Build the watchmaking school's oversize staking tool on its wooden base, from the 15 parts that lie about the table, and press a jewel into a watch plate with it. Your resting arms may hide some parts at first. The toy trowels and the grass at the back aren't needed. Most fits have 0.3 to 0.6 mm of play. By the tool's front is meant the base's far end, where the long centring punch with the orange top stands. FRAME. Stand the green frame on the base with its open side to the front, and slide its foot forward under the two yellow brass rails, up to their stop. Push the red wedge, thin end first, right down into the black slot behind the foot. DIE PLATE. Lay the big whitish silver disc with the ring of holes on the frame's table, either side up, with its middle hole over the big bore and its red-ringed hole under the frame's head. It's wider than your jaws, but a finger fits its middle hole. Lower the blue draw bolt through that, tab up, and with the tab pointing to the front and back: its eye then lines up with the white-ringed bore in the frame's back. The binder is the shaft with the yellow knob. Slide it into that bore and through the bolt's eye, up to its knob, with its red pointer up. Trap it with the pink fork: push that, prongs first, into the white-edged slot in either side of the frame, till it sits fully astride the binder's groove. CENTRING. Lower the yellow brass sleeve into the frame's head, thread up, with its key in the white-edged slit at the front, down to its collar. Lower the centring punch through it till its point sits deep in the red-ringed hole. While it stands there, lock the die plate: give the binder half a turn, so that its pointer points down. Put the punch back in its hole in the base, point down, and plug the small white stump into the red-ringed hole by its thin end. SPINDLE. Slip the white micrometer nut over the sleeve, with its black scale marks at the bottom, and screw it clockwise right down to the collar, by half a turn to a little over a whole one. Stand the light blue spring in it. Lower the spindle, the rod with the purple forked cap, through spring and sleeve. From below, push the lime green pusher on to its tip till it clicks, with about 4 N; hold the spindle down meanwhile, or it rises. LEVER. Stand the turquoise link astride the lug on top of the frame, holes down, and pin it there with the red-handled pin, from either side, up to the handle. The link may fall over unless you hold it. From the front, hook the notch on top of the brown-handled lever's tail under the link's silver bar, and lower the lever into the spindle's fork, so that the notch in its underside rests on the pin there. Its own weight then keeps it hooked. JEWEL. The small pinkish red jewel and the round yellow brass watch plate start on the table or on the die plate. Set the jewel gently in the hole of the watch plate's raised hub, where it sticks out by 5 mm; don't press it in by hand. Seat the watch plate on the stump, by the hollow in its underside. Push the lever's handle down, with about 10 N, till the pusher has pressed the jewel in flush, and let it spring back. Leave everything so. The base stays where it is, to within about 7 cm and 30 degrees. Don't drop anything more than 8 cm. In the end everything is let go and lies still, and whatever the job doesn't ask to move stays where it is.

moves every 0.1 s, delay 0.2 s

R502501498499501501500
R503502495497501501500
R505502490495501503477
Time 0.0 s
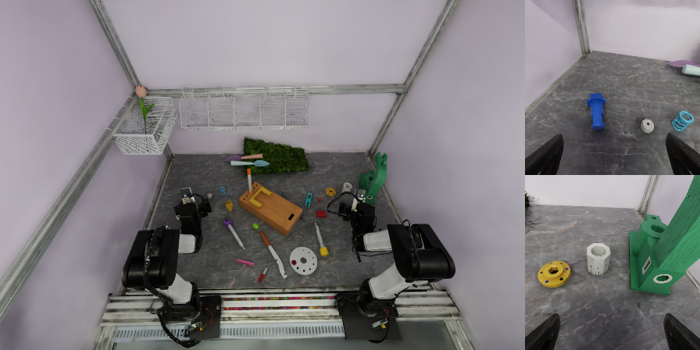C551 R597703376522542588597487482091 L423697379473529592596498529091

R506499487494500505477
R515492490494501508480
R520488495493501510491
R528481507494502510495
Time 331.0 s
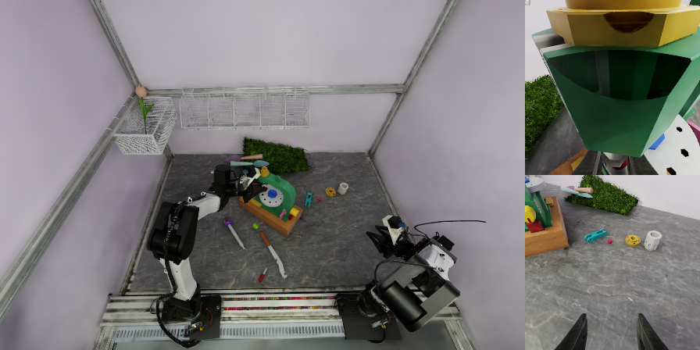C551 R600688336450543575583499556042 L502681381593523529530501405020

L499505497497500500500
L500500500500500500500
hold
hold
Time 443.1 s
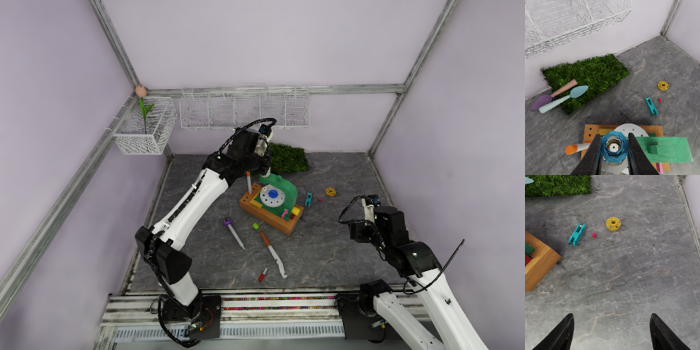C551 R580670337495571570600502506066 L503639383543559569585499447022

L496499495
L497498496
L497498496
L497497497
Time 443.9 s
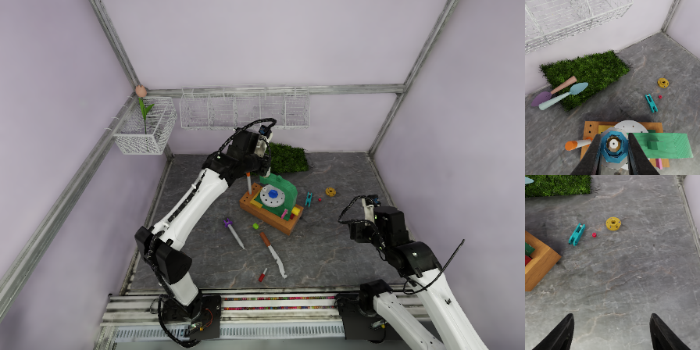C551 R580670337495571570600502506066 L503640382543560568585499447022

L499497498
L500497500
hold
hold
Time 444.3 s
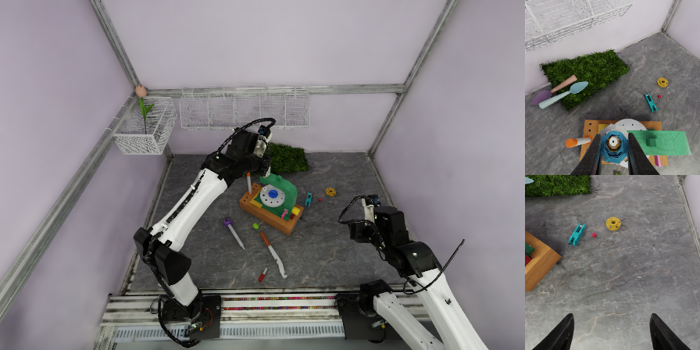C551 R580670337495571570600502506066 L502640381543560568585498448022

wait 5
L501500501501501500500
L501500502
hold
hold
hold
hold
L502500500
L502500499
L502501499
L500501499
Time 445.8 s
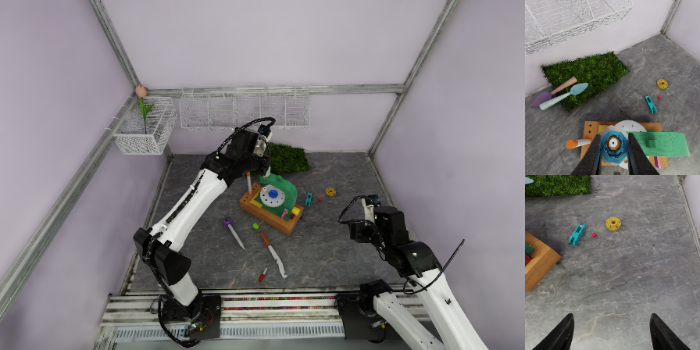C551 R580670337495571570600502506066 L502639382543559568585498448022

L500502500
L500503500
L500504500
L500506499
L500507499
L500508499
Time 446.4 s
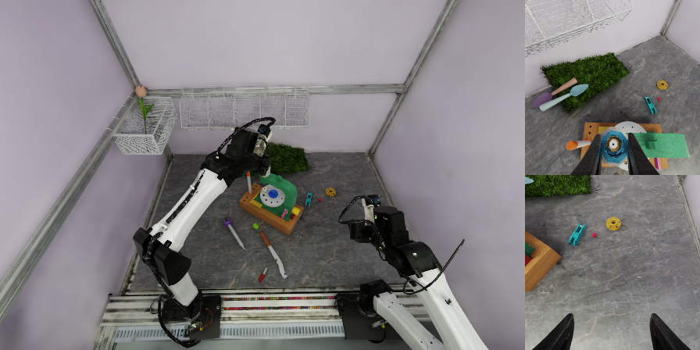C551 R580670337495571570600502506066 L502638382543558569585498448022

L499507498
L499507498
L499507497
L499506497
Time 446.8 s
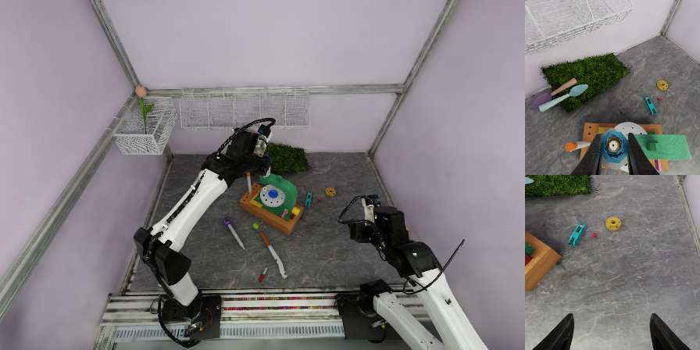C551 R580670337495571570600502506066 L503640382543559568585498448022

L499505497
L499505497
L499506498
L499506498
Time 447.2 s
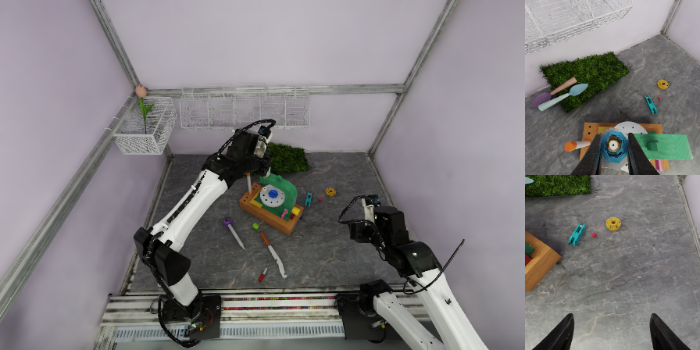C551 R580670337495571570600502506066 L503640382543559569585498448022

L499507498
L499508497
L499509497
L498510497
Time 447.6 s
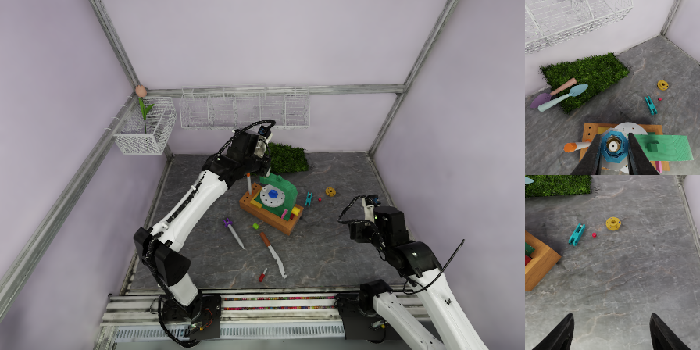C551 R580670337495571570600502506066 L503640382543558569585498448022

L499511497
L499513497
L498514498
L496516498497500502500
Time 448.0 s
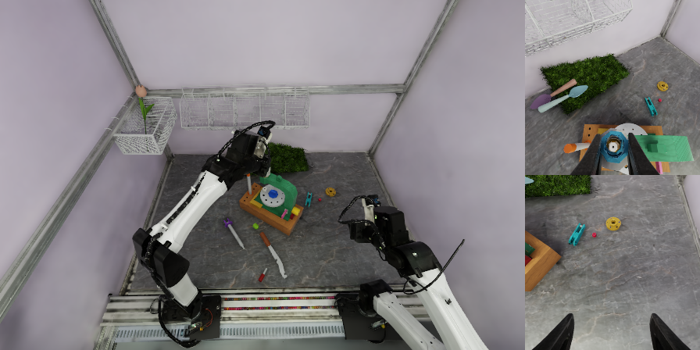C551 R580670337495571570600502506066 L503640382544557570585498448022

L497516498497500502500
L497516498496500502500
L498516497496500503500
L499516497496500503500
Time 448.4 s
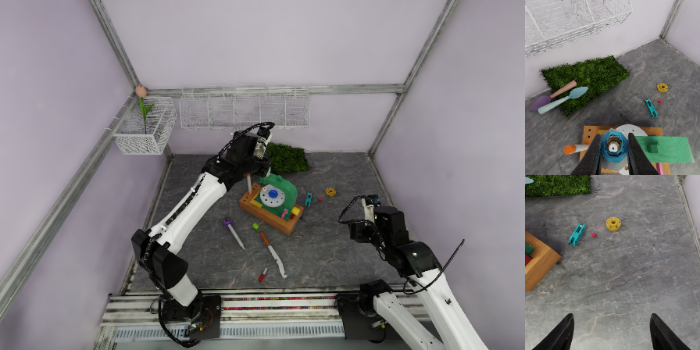C551 R580670337495571570600502506066 L503640382544556570585498448022

L499516497496500503500
L498516497496500503500
L500500500500500500500
hold
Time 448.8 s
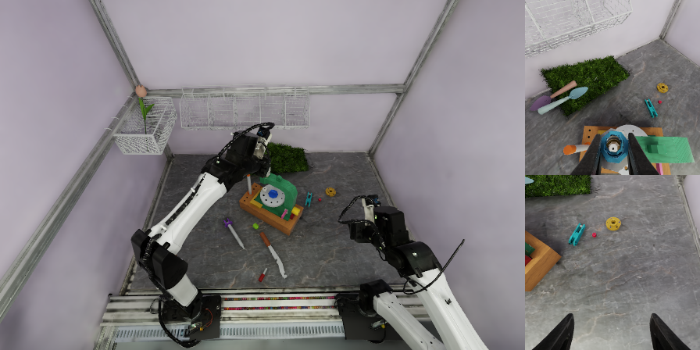C551 R580670337495571570600502506066 L503640382544555571585498448022

hold
hold
L500500500
L499501499
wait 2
L499501498
L499501498
L499501497
L499501497
L498501497
L498501497
L498502497
L499502497
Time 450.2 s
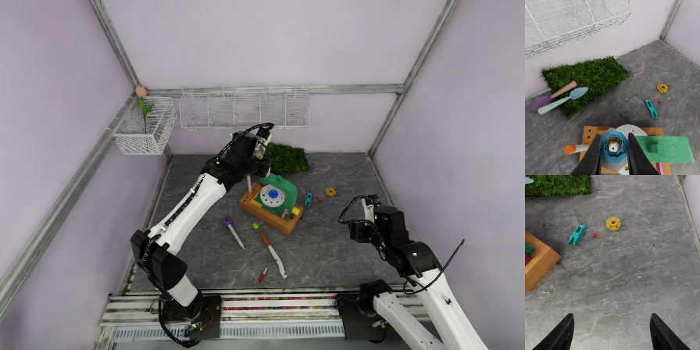C551 R580670337495571570600502506066 L503640382544555571585498448022

L499503498
L499503498
L499503498
L499504498
